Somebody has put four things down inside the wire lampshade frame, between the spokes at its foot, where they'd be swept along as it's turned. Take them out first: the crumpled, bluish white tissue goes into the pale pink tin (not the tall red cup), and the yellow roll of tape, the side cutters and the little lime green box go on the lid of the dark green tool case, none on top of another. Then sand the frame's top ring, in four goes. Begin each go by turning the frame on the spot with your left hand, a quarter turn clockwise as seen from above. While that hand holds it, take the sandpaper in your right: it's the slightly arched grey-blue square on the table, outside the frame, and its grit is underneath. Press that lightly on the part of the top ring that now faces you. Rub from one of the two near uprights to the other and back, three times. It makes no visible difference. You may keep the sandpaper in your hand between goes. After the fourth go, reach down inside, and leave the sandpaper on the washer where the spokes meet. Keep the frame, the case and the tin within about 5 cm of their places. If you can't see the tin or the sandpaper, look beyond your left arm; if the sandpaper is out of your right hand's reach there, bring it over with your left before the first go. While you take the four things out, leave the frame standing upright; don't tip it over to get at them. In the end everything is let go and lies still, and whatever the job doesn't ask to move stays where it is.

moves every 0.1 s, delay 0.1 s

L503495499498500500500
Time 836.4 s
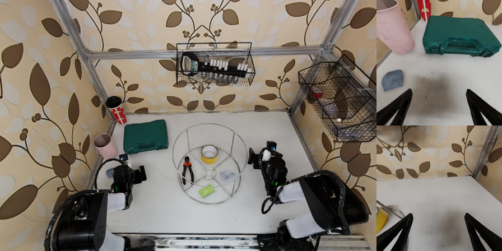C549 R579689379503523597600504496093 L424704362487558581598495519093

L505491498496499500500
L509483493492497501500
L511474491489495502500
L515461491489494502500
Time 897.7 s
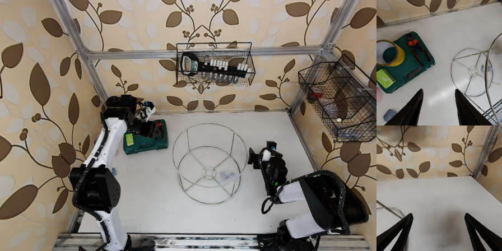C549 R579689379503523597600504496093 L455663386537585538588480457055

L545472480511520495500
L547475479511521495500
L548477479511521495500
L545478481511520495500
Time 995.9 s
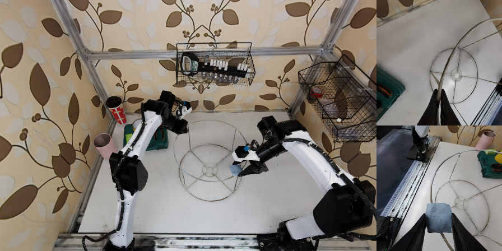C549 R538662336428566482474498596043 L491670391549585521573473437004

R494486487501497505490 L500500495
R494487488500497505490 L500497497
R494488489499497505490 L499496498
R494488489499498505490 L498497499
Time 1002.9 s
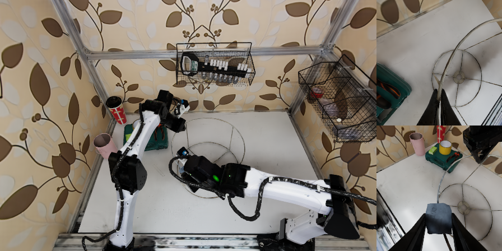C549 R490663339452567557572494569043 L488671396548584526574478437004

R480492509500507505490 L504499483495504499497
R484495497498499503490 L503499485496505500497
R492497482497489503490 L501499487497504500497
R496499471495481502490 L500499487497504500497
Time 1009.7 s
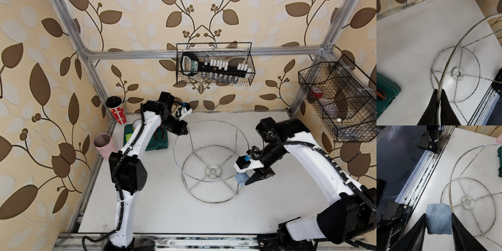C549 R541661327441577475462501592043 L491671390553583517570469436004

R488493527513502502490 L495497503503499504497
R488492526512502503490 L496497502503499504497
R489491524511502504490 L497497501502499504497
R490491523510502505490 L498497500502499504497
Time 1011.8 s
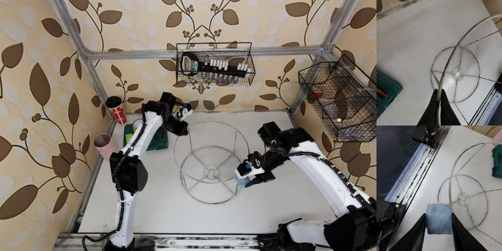C549 R542664327441579483462491592043 L491672390550585518572472436004

R500478502 L495497504
R498480506 L494501505
R495485510 L494505506501500503497
R493488512 L495506505501500503497
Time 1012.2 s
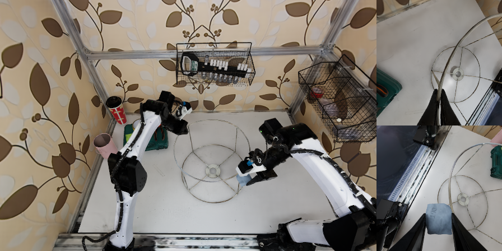C549 R542660327441579483462492592043 L491669389551584519572470437004

R493489512 L497506504501501503497
R494490510502501502490 L499510502500501503497
R493490511503501503490 L500510501500502502497
R492490513503501503490 L501510500
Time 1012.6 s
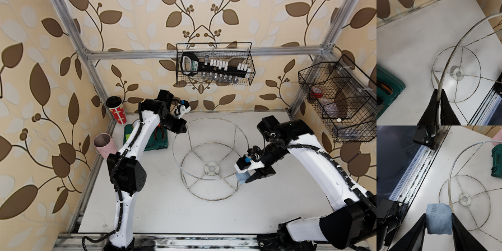C549 R542660329442580481462494592043 L489668391550584521573473437004

R490490514504502503490 L502509500
R490489514504502504490 L502509498
R491488513505502504490 L502507497
R492488514506502505490 L502507497
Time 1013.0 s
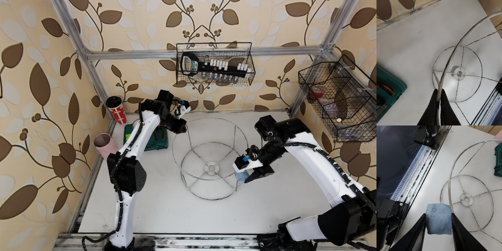C549 R541660329444580479461496592043 L489669391549584522573474436004

R493488513506502505490 L502506497
R493488513506501505490 L502505497
R493488513506501505490 L503506496
R493489512506501505490 L503505496497501500497
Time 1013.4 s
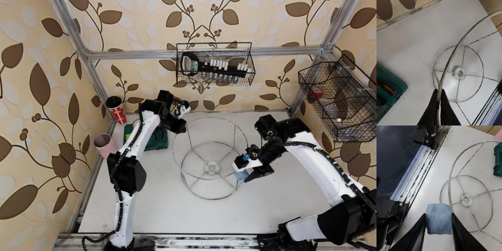C549 R541660330444580480462496592043 L489669392549584523573475436004

R493491510505501505490 L504506495497502500497
R493492510505501505490 L504505495497502500497
R493492510505501504490 L504503496
R493492509505501504490 L504501496
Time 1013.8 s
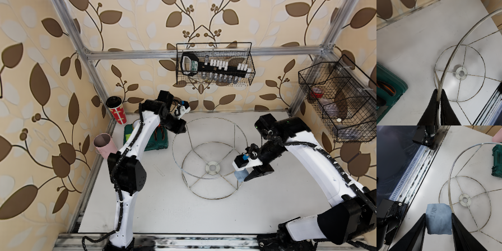C549 R541659330443580481462495592043 L489670392549584522573475437004

R494492509505501504490 L504500495
R494493509504501504490 L505499495
R494493509504500504490 L505500495
R496498506504500504490 L505499495
R497503503504501504490 L505499495
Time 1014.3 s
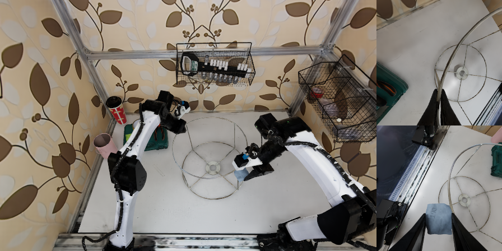C549 R541659331443580481462495592043 L488670392548585523573475437004

R498508500504500504490 L505499494
R500512496504500504490 L506499494498502498497
R502513493503500503490 L507498493498502498497
R505514491 L507498493497501497497
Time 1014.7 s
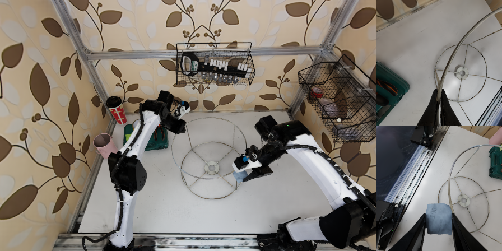C549 R540661330441579483462491592043 L488671393547585523573477436004

R505512493 L506498494497500497497
R508510492 L504497495497499496497
R511508491 L503496496497499496497
R513508489 L503496497498499496497
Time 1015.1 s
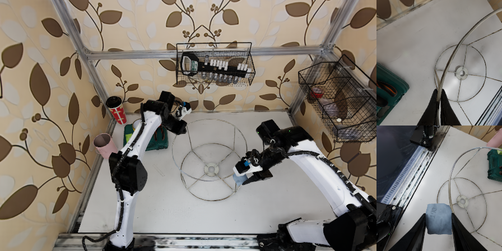C549 R540663329438577485463488592043 L489671392546586522572478435004

R512508489498500497490 L503496497498499496497
R512509487497500496490 L503496499499499496497
R512510484496500496490 L502496500499499497497
R513510483495500496490 L502496501
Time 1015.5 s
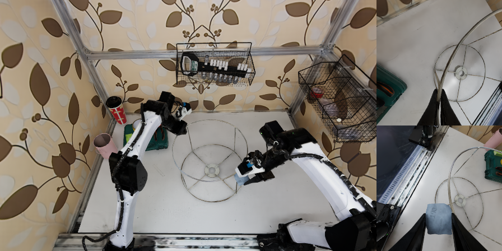C549 R541663328437577488463485592043 L489671391548586520572475435004

R513510483495500496490 L500496502
R512509484494499496490 L499496503
R510509484494499496490 L498497504
R509509484493499496490 L497497504
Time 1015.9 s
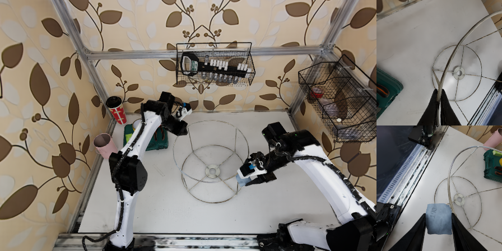C549 R543663328437577489464483592043 L490671390550585518571472436004

R508509484493499496490 L497497504503499501497
R508508484493500496490 L497498504
R508509484493500496490 L497499504
R507507486494500496490 L497499504
